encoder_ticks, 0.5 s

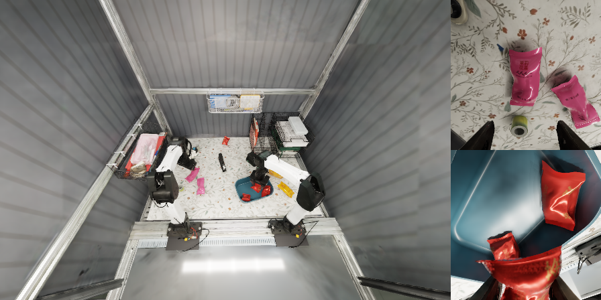R joints 33 98 80 -83 -5 68, 210 -143 123, -21 -3 -98, -54 -83 14, 43. L joints 1 103 91 -74 1 29, 350 309 129, 6 -3 -100, -47 -88 0, 63. Camera -114 66 882, 63 -1 -78, -2 -100 0
2426,3159,2961,1106,1994,2817,43,2059,3222,3079,1212,2058,2382,63

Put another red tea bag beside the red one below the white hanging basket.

2421,3143,2980,1091,1994,2817,32,2059,3222,3079,1212,2058,2382,64
